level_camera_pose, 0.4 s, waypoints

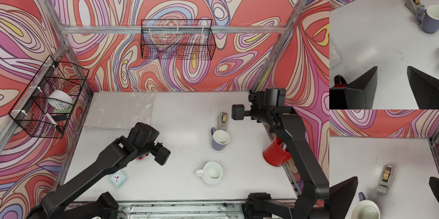R 361 575 490, -3 62 78, 100 0 4, 86. L -34 651 366, 46 66 59, 78 1 -62, 35. Camera 865, 0 76 64, 100 0 0
R590644372497562578600500504086 L492663342546566559578501438035

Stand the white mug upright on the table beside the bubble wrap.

L522674324563568538552500414035
